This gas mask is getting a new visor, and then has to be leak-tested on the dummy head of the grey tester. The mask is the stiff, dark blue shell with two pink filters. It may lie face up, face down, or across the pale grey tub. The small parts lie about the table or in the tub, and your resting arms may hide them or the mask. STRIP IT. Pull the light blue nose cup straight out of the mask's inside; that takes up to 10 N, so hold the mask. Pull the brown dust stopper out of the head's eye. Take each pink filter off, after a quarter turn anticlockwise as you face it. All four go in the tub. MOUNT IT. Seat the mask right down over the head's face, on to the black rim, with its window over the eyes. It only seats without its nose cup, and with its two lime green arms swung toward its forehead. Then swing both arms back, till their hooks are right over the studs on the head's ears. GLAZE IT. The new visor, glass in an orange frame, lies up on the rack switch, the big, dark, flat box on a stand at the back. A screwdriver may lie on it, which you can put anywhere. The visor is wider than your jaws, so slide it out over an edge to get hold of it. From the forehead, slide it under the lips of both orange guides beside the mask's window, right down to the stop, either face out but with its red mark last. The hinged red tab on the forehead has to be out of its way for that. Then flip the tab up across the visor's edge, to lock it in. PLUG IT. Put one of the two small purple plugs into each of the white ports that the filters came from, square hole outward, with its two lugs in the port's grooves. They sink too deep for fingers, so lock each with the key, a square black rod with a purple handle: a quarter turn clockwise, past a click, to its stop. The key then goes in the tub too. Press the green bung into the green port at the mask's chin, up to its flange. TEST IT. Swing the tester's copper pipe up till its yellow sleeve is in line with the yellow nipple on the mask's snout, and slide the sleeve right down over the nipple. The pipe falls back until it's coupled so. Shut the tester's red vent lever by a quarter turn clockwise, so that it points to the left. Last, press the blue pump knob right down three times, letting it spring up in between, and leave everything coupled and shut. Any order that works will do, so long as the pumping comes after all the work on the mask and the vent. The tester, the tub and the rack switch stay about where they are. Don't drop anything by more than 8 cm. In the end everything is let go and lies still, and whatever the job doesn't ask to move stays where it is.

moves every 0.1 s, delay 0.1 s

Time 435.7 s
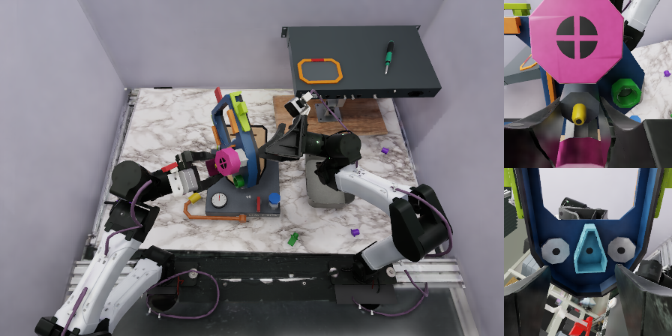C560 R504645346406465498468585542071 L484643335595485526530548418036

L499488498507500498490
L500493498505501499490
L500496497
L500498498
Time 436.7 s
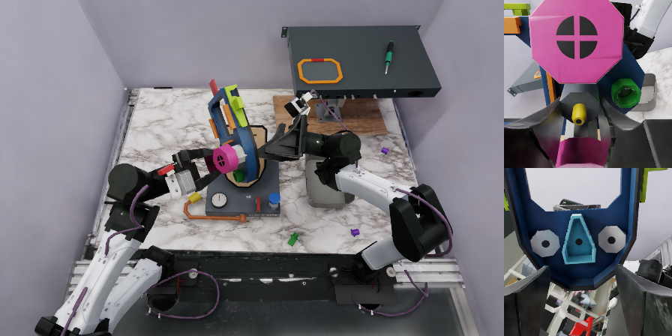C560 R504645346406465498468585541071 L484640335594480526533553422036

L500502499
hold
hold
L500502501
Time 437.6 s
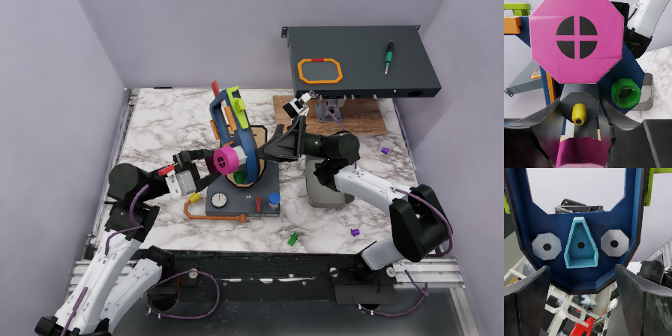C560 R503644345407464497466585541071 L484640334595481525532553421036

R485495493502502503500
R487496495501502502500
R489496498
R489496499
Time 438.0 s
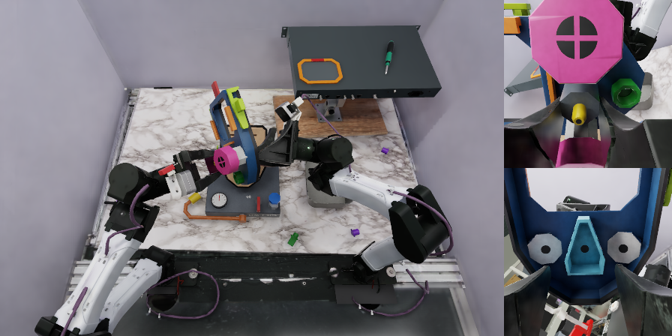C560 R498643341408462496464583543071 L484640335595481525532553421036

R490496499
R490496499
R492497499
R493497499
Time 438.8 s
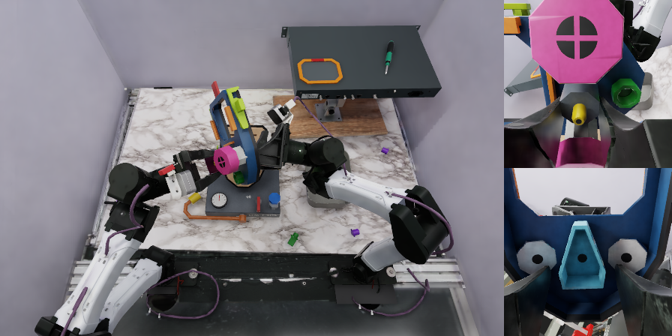C560 R493643339408462497465583542071 L484640335595481525532553421036

R499497500
R499497500
R499497500
R499497500
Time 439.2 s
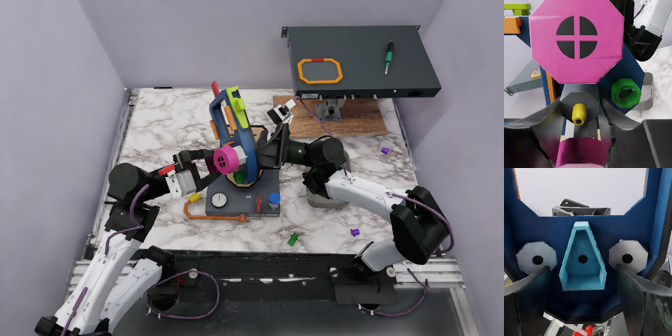C560 R493642339408462498465583543071 L484640335595481526532553421036

R500497499
R500498499
hold
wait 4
R500499500501499500460
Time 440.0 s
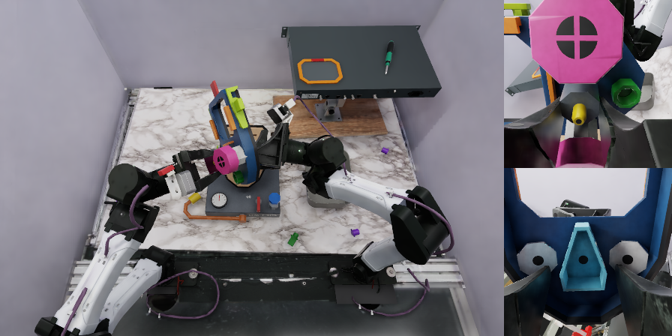C560 R493642339408462498465583543071 L484640335595481526532553422036

R500499500501500500460
R500500500501500500469
R501501500501500500486
R501501500500500500486
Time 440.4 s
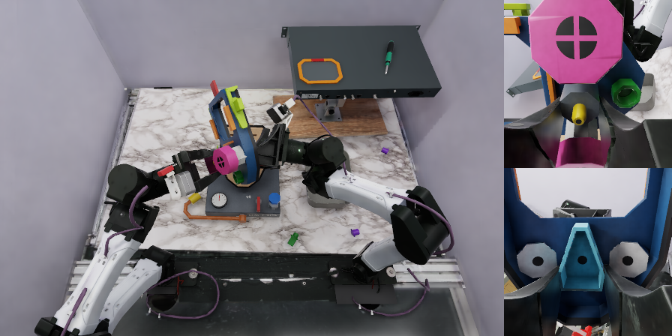C560 R492641339408462498465583544044 L484640334595480526532553422036

R501501500500500500486
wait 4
R506502503
R511503505
R515504506
R519505508
R523505511
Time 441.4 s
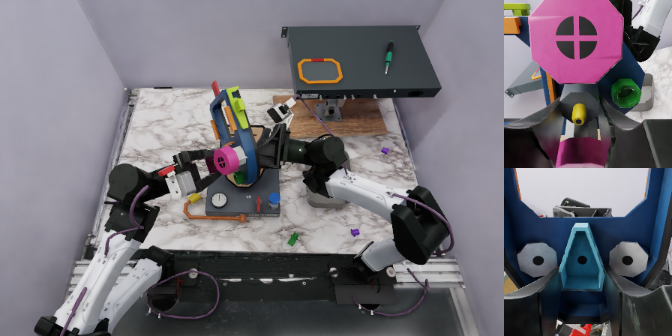C560 R493642339407462496465583544044 L485640334595481525531553421036

R525504512 L498499501
R519502509 L498499500
R514504505
R511509502497497499490
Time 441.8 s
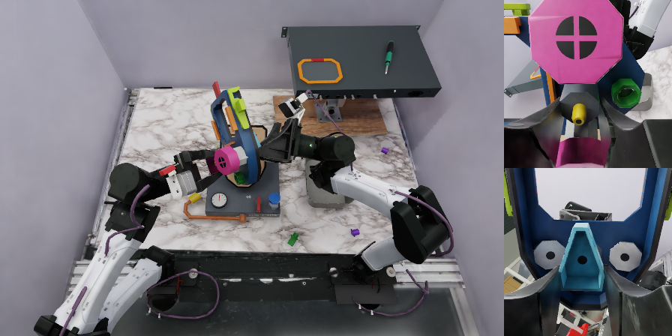C560 R500641343408460498464581547044 L485640334595481525531553421036

R511511504496498498490
R508512505496498497490
R507513505495498497490
R506514506495498497490
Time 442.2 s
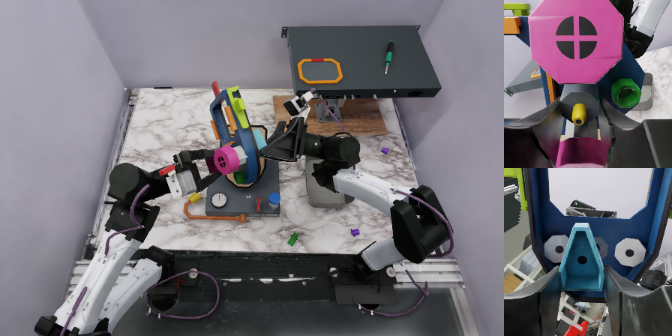C560 R503640343409459496462579548044 L485640335595481526532553421036

R507514507495499497490
R508515509494499497490
R505516508494499496490
R502516507494499496490
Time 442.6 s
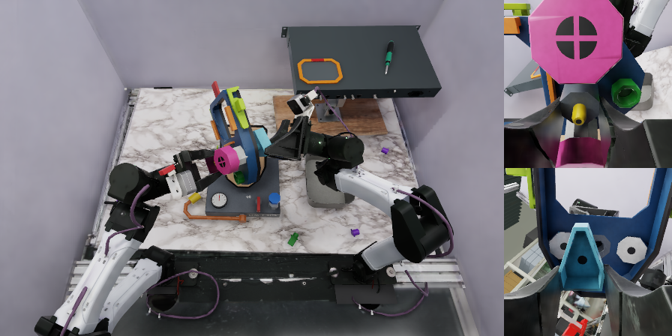C560 R505639343409459495462579549044 L485640335595481525532553421036

R499517506493499496490
R498516506493499496490
R498516507493499496490
R498516507493499496490
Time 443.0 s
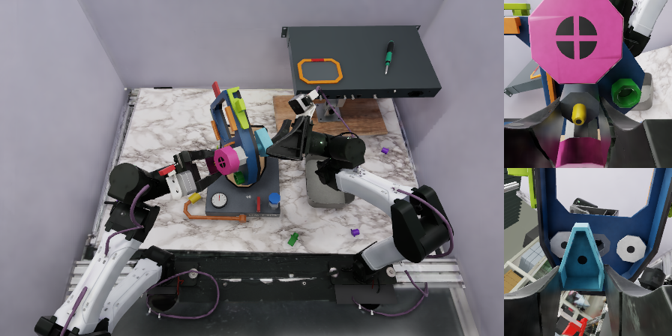C560 R506640343409459495462579549044 L485640334595481525531553421036

R498514506494499497490
R499511506495500498490
R500505503497500499490
hold
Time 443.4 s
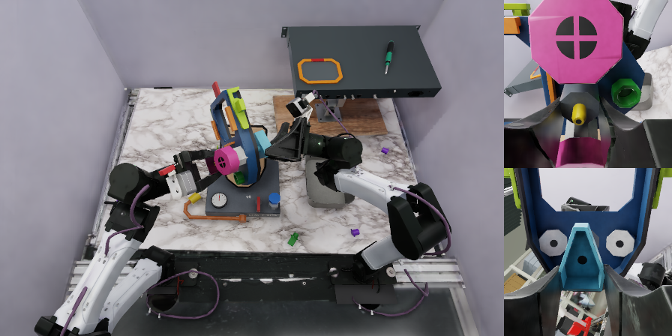C560 R505644345408461497464582544044 L485640334595481525531553421036

hold
hold
hold
R508509505505502493490
R517519511509504486490
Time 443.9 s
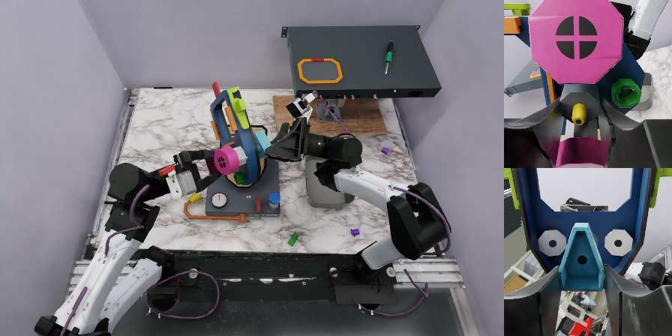C560 R506644345408462497464583543044 L485640334595481525531553421036

R524528515513505480490
R526531514515505477490
R525534510516504476490 L502510503500496507490
R524537510516503474490 L504521506500493514490
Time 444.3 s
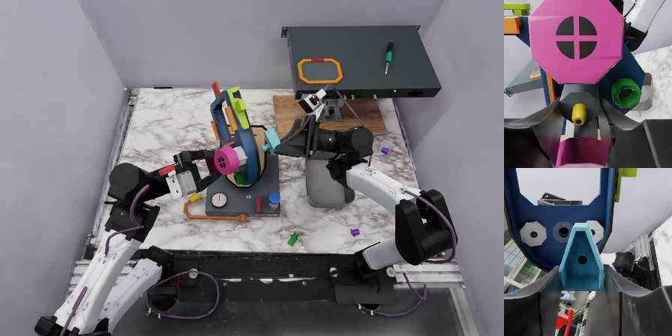C560 R513651351403478501481583553044 L485641334595481525531553421036

R524537512517503474490 L505531510499489520490
R525535513517502474490 L505536512500487524490
R527538513517502474490 L502539514501485526490
R530542512516503472490 L501542517501484528490
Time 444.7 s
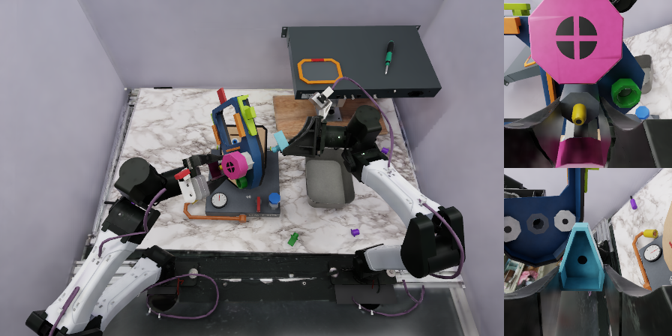C560 R520659356400499506503576564044 L487647335595495531528557422036

R533545511516503471490 L499543518501483529490
R534548512516504470490 L499539517503484529490
R535551512516504469490 L497534515505485528490
R534550510515503469490 L497530514506486526490
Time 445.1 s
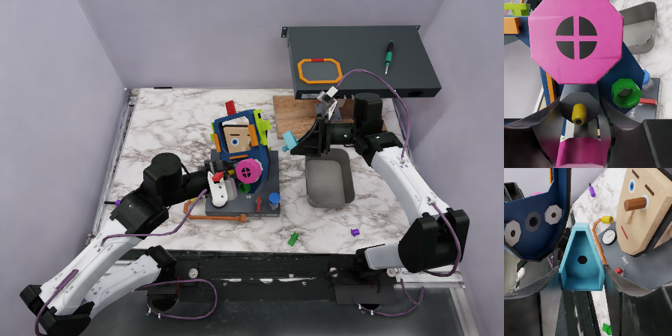C560 R529668362403521514524563574044 L490662339588524542520560423036

R532545509515502471490 L497524514507486525490
R531538512516502472490 L498521515507486524490
R531534515517503473490 L498520515506486524490
R531531518517503473490 L498520515506487524490
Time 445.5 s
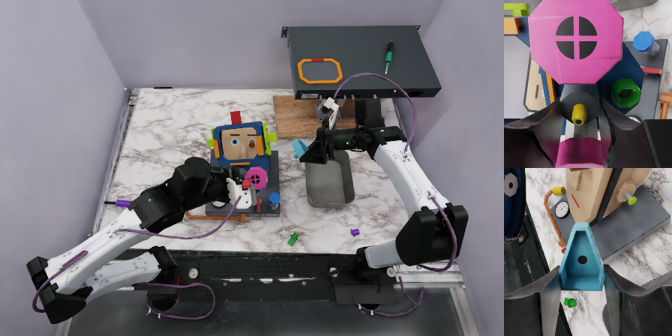C560 R538682366413544523543545578044 L491675341573545551512565425036

R532531519517504473490 L497520515506487524490
R532533519517504474490 L498520514506487524490
R533536518516504474490 L498521515506487524490
R533533521518504474490 L497522515506487523490
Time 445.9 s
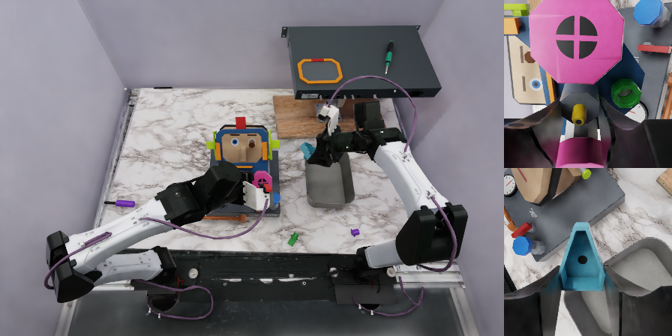C560 R547693370428561533555522580044 L492685345555561558502568427036

R533526524521504474490 L495517517505490517490
R532521527522504474490 L493511517505492511490
R531520528523504474490 L492505517505495505490
R530519529523504474490 L493503519505496502490
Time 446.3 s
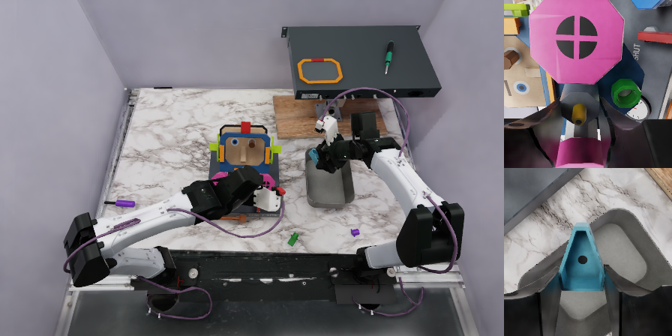C560 R557705374447573543562499578044 L494693348541568561495568427036

R526523527521503478490 L494501516505497501490
R520524525519502481490 L495503510504498503490
R511514522516500487490 L497504503503500504490
R504513520513499492490 L497503502502500504490
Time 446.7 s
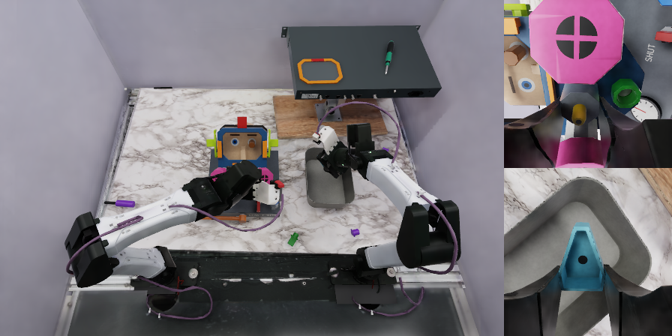C560 R565716378465577554563476574044 L493693352539566564499570428036

R499512517510498496490 L496502501502500503490
R496516513508498498490 L496502501502500503490
R495511509506497499490 L496502501502500503490
R494508509506497500490 L496501501502499503490
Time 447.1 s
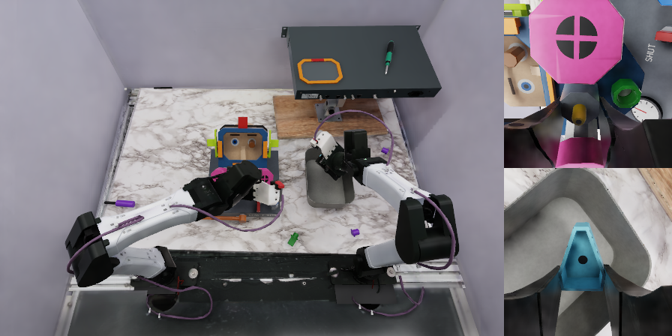C560 R567722380470576558562470572044 L493694352539566564498570429036

R494504510506497500490 L497499501
R494506509505497500490 L498498501
R494507507504497500490
R494507506504497500490
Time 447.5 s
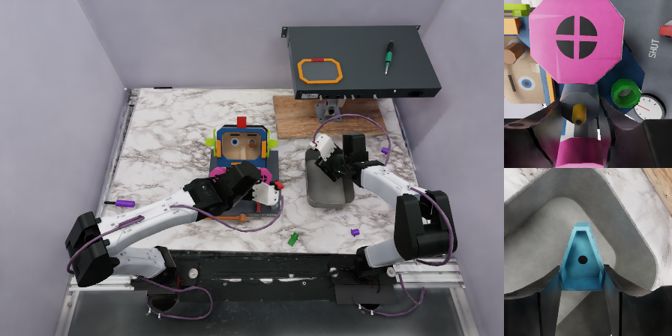C560 R567725380470575559562468572044 L491694353537566565497571430036

R494506506504497500490
R494506506504497500490 L501500498
R494504506504497500490 L501500498
R494501506504497500490
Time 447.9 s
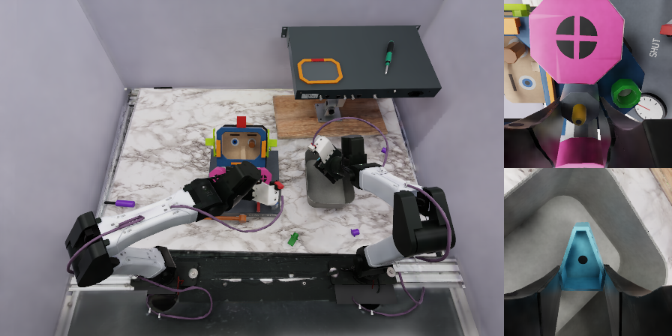C560 R567728380470574559562468571044 L492694353537566566497572430036

R494498506504497500490
R494497506503497500490
R494498505503497500490
R495499503502497500490
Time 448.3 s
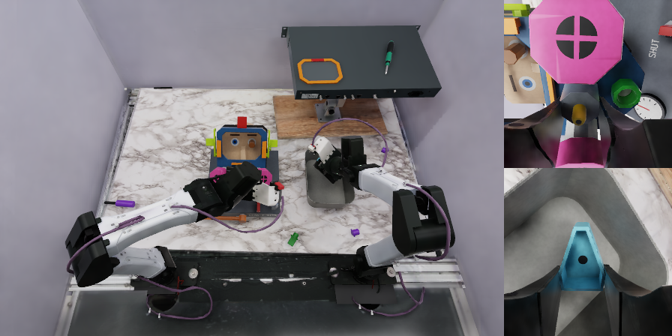C560 R567729381470574560562467571044 L492694353537566566497572430036

R495498503502498500490
R497498501
R498499500
hold
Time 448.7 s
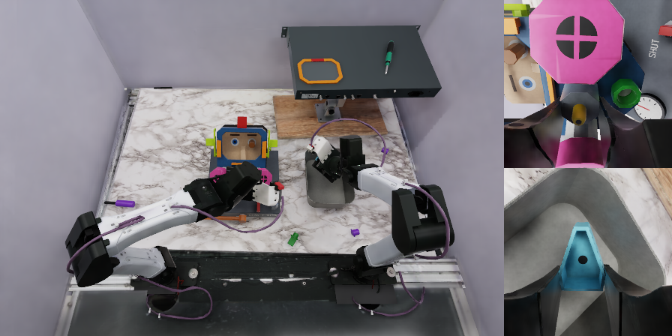C560 R566728382469573561560465572044 L492694353537566566497572430036

hold
hold
R500500499499500500514 L502501502499500499490
R500500499499500500514 L504503503499500498490
R500500499499500500513 L503506506
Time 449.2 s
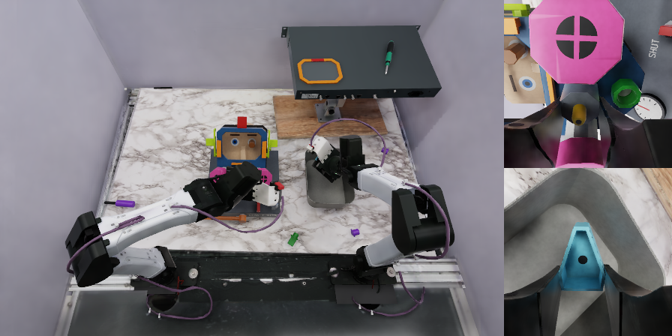C560 R566728382469572561560465572050 L492694353537566566497572430036

L503510508
R500488499 L503512510
R500477499 L503513510
R500467500 L503510509
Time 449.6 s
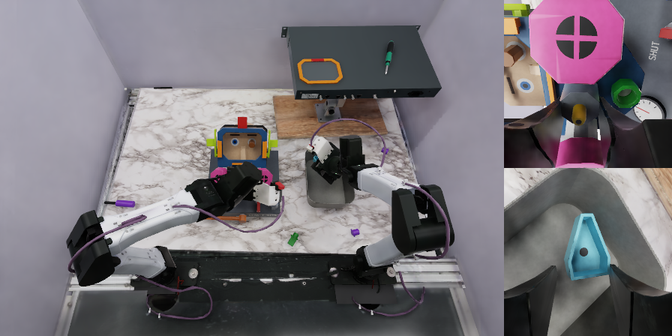C560 R566729382469573560560466572057 L492695354537566566497572430036

R500460503 L504506506
R500462503 L505503504499503498490
R500475499 L505503503499503498490
R501482496 L504503503499503499490
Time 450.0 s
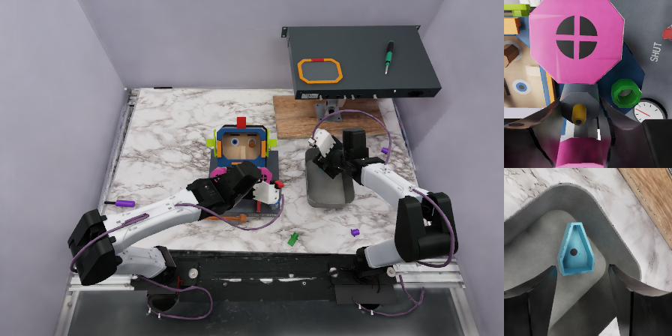C560 R566720383469572562560465572057 L492696355536566566498571430036

R500484496 L504503503
R500480499 L503503503
R500477501 L503503501
R500477502 L502502500
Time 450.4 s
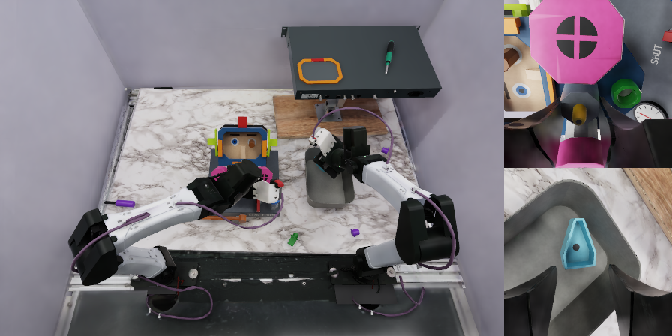C560 R566718382469574560560467573057 L492697355538566565498571429036

R500478501
R500479501
R500481501
R500484501
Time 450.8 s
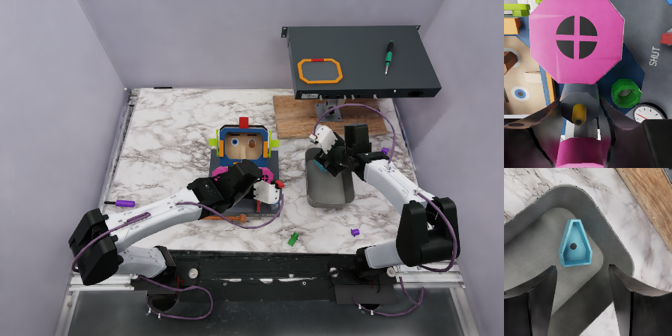C560 R566715382469574560560467573057 L493697355539566564497571429036

R500486501
R500487501
R500487502
R500487502
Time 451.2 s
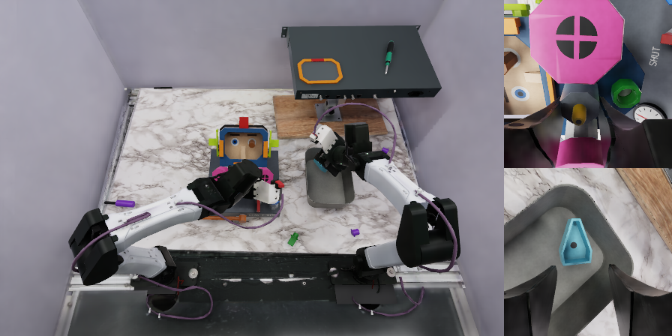C560 R566714381469574559560467573057 L493697355539566564497571429036

R500488503
R500492502
R500497500
hold
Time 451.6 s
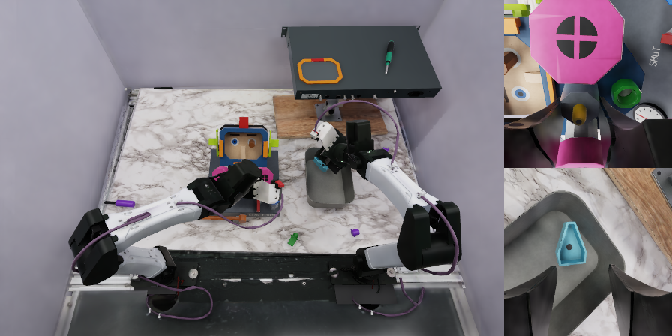C560 R566711382469573561560465572057 L493697355539566564497571429036

R500502499
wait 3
L499501502
L499503504
L499504506500499499490
L499505507
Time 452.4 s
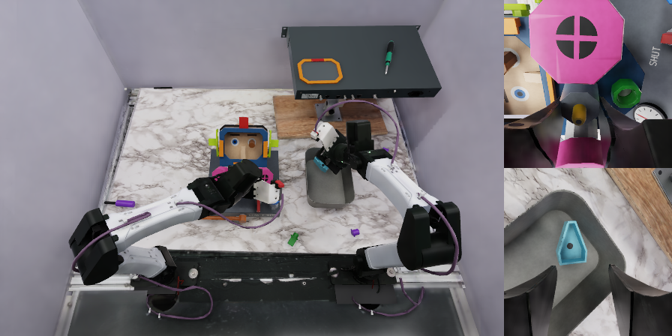C560 R566711382469573561560466572057 L493698356538566564497571429036

L500505508
L502505508
L502505506
L502505507
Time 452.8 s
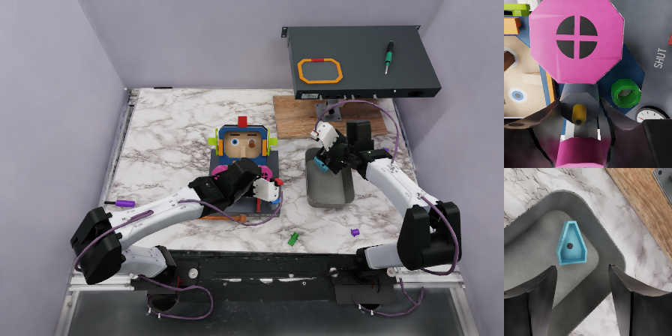C560 R566711382469573561560466572057 L493699358538566565498571429036

L501506507
L501505506
L501503504
L501503504
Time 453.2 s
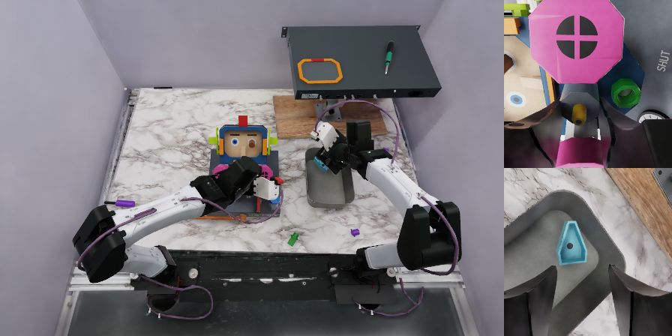C560 R566711382469573561560466572057 L493700359538566565498571429036

L501503504
L501503504
L501503504
L501503504
L501503503
L501503503
L501503503
L501503503
L501503503
L501503503
L501503503
L501503503500500500517
L501503503500500500517
L501502503500500499515
L499506498
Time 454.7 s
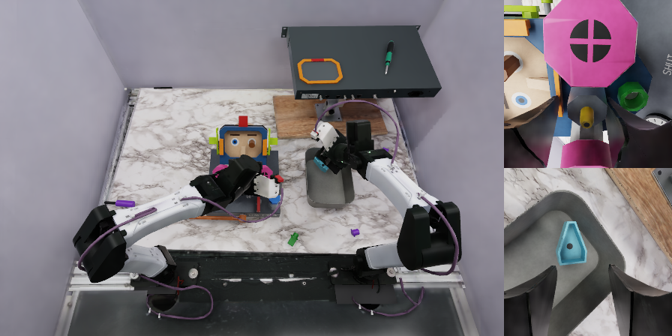C560 R566711382469573561560466572057 L493699361539564566500572431051

L498500491497500502500
L498493484497500502500
L497487478497500502500
L495481474497499502500
L495476469497500502500
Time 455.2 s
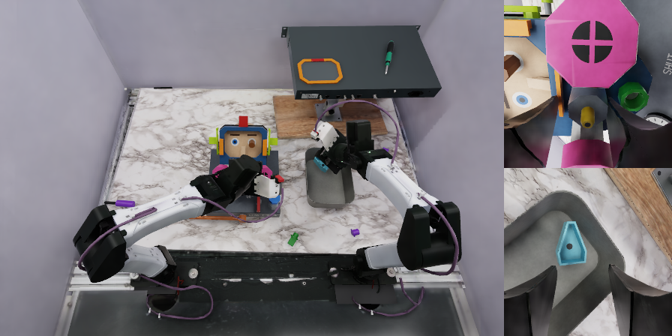C560 R566711382469573561560466572057 L494698360539564566499572431052

L493475468497499502500
L477466471493499500500
L461458474490499497500
L446456480484499495500
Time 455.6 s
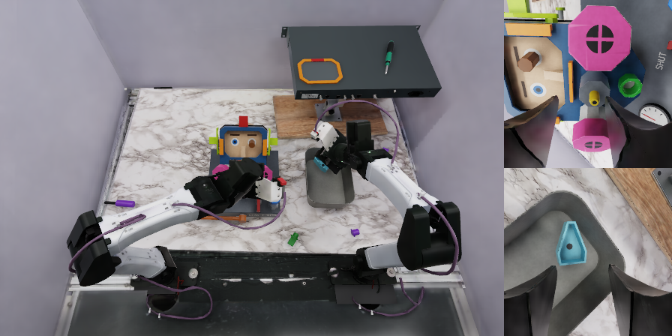C560 R566711382469573561560466572057 L494689354542562566500573431052

L439460484479501493500
L445478493475504494500
L457496496472509494500
L474511492472512496500
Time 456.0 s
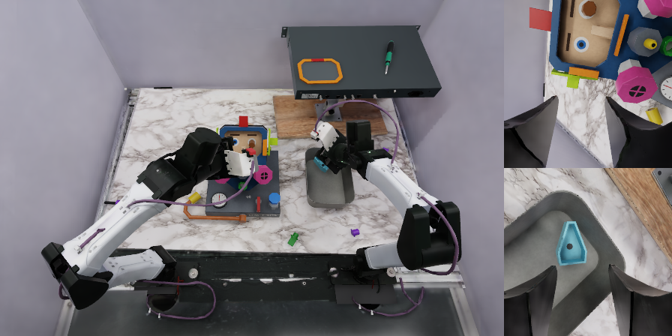C560 R566711382469573561560466572057 L476670360544560567517567428052

L489522496473515494500
L498526500474515493500
L502525504476514491500
L504518498481511492500
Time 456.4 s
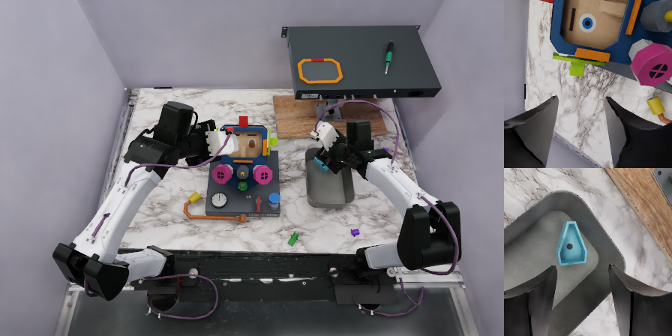C560 R566711382469573561560466572057 L467672368549568554517553417052

L509515494484510492500
L511512490486510493500
L512511492487509493500
L509513493487507494500
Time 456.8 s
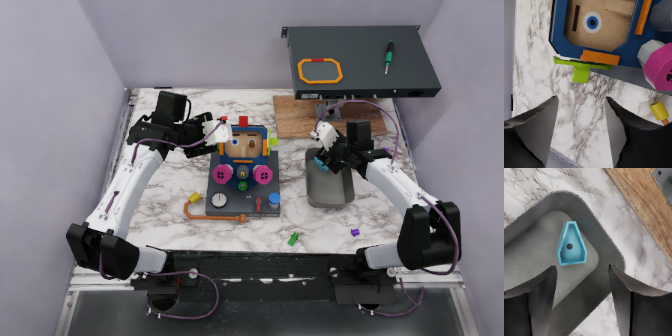C560 R566711382469573561560466572057 L466676374555569546516546412052

L507513490487505495500
L508509488489505495500
L509506488490505495500
L509505489490505495500
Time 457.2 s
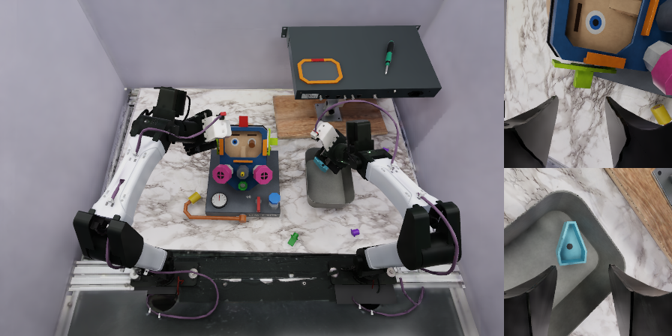C560 R566711382469573561560466572057 L466679377557570542516541410052

L509506490490505495500
L508506490491505495500
L508505487491504496500
L508502485492504496500
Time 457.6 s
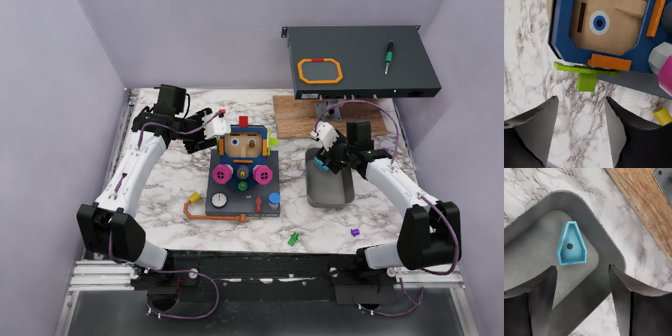C560 R566711382469573561560466572057 L466681380558570541516539409052

L509501483492504496500
L509501483492504496500
L509501483492504496500
L509501483492504497500
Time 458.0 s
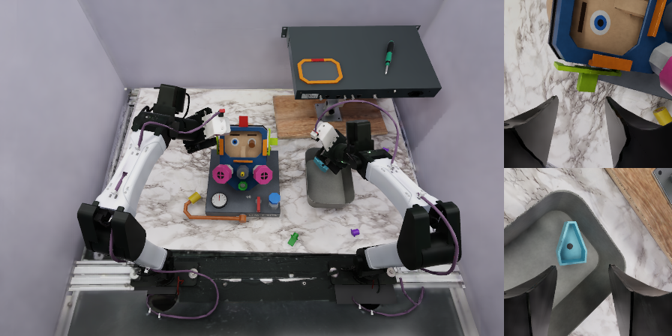C560 R566711382469573561560466572057 L466681380559570540516539409052

L507502483492504497500
L504504484492502498500
L501507486493501500500
L500506490495500501500
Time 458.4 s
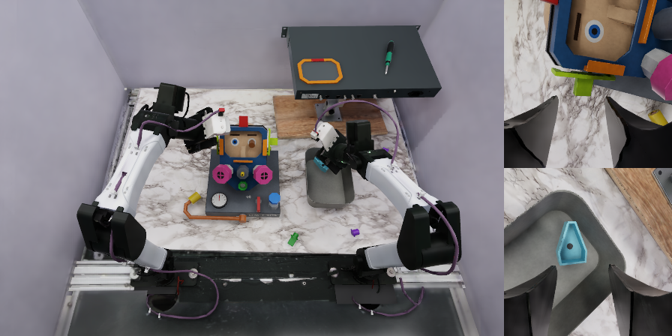C560 R566711382469573561560466572057 L468680378562569537515536408052

L499505494497500501500
L499503497
hold
hold
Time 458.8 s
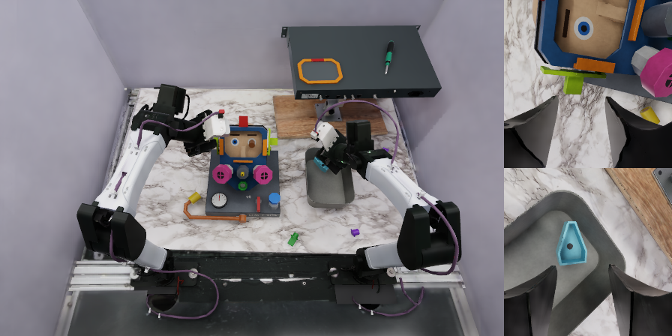C560 R566711382469573561560466572057 L468681376562571534514532406052

hold
hold
L500501501500500500460
L500501501500500500460
L501505503500500500460
